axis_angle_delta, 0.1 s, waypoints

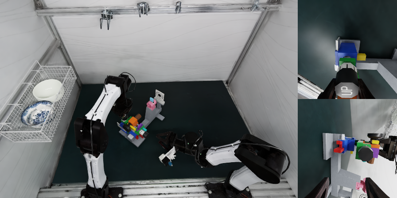R 231 14 112, 45 86 -25, 12 22 97, 59. L 354 204 171, 0 1 -100, 78 -63 0, 36. Camera -129 82 875, 64 -2 -77, -4 -100 -1

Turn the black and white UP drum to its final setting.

right position: 0.0 0.0 -0.1; rotation: -0.81 0.58 0.13 0.7; gripper: 6.0
left position: 0.0 0.0 -0.1; rotation: -0.01 0.00 1.00 28.0; gripper: 2.3
